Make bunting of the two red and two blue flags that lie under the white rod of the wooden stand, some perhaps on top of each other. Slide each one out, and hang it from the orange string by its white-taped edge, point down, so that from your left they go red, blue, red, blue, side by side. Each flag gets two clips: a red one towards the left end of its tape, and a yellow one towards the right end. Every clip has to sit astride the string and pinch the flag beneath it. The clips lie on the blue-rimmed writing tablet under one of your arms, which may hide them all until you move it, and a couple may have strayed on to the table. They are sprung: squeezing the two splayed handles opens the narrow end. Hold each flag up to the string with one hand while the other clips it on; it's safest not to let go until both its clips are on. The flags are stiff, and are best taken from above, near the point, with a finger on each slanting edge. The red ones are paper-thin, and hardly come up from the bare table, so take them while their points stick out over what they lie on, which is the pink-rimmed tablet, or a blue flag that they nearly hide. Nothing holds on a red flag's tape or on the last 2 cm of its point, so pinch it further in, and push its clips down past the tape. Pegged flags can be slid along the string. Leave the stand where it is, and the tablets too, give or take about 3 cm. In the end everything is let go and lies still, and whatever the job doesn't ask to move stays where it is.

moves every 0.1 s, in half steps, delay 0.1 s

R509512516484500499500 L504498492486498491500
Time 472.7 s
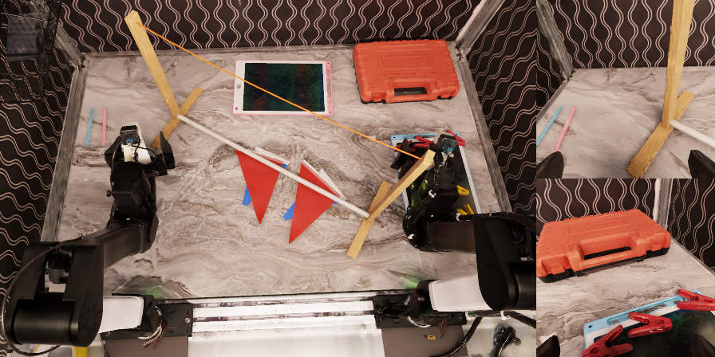C568 R591693350523527594597505475093 L422682350479521595598510519092

R517522531468500499500 L507494484473496481500
R524522537456500500500 L521488473463496476500
R527522529450500502500 L537486470457498474500
R526528505444498501500 L558518461447500478494
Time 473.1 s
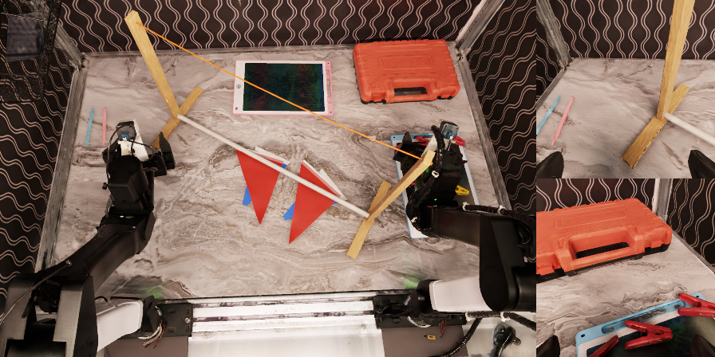C568 R594694356524537590596503473093 L424679348481531593598505518092

R523532487440498503500 L568546455439500481494
R515530477450498504500 L550550458449498488500
R513518469454498504500 L548540456452498492495
R514510463454498506500 L552528454456498494495
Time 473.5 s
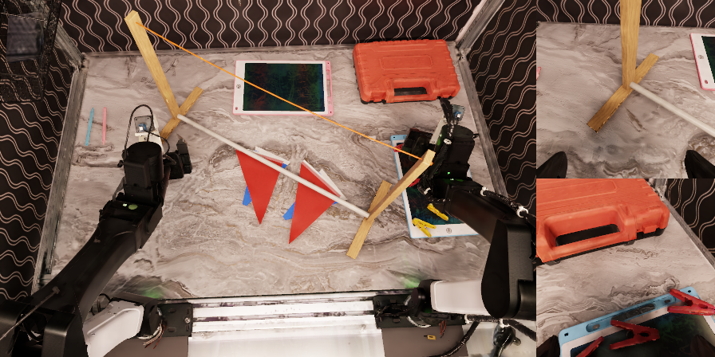C568 R598695357524557579596498472093 L437682343490554584599500512086

R514498467460498506500 L550514462462496494500
R514484461462498506500 L560512459462500496494
R510480450460498508500 L556516455458498498494
R508480446460498508500 L552516452460498498500
